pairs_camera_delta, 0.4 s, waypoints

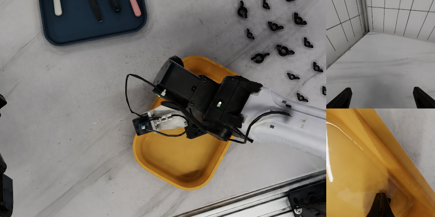R 39 -4 752, -23 -1 97, -30 -95 -8, 3. L -388 -30 689, -56 -70 44, 79 -61 5, 91. Camera 772, -1 -15 -99

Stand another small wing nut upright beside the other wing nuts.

R: position x=-5 y=-13 z=-71 rotation rx=+1.2 ry=-1.7 rz=+0.1 grip=-3 | L: position x=+0 y=+0 z=+0 rotation rx=+0.1 ry=+0.0 rz=+0.0 grip=+1
